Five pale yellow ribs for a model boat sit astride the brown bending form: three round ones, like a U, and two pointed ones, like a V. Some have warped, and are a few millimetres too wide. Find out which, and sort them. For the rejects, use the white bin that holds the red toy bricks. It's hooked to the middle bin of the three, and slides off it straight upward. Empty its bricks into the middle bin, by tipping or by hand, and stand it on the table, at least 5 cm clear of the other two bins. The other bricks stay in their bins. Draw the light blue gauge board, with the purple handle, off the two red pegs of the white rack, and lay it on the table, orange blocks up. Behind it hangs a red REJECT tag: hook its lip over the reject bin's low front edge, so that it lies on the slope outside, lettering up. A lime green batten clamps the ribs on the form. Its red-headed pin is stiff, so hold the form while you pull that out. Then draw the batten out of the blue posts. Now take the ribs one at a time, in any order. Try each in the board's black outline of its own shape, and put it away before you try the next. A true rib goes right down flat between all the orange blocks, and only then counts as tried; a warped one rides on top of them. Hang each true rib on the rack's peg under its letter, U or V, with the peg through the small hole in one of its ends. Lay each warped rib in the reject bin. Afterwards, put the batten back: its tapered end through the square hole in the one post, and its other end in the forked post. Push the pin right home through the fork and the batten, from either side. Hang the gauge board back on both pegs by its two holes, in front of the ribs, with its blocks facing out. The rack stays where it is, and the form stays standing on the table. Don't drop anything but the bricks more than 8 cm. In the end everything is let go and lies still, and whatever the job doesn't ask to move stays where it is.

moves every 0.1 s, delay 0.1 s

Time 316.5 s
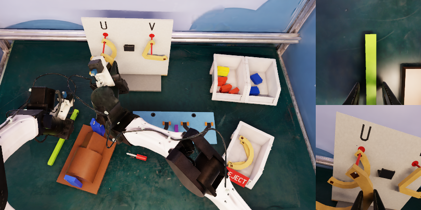C561 R470663379501500600597474499013 L427710342510594534596500472035

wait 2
R500500500
R500500501
R500500502
R499500502500499500490
R499502502
R500504502
R500504502
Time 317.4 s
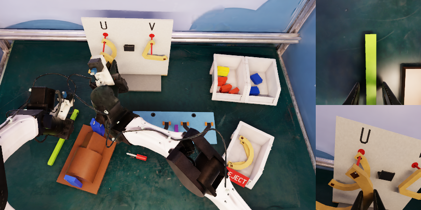C561 R469662379501499600597475499013 L427710342510594534596500472035

R500504502
R500504502
R501504502
R501504502
R501504501
